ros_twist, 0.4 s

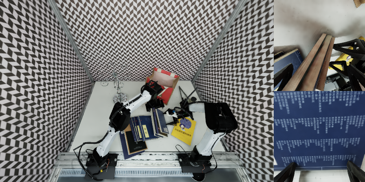R 275 -169 32, -5 85 -53, 100 8 3, 86. L 329 -88 94, -8 -37 -93, 11 -93 36, 93. Camera -42 64 796, 63 1 -78, 0 -100 -1

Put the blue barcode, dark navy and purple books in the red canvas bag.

right_twist: {linear: {x: 0.000, y: 0.000, z: 0.002}, angular: {x: 0.00, y: 0.00, z: 0.00}}
right_gripper: {position: 0.085}
left_twist: {linear: {x: 0.000, y: 0.000, z: 0.000}, angular: {x: 0.00, y: 0.00, z: 0.00}}
left_gripper: {position: 0.093}
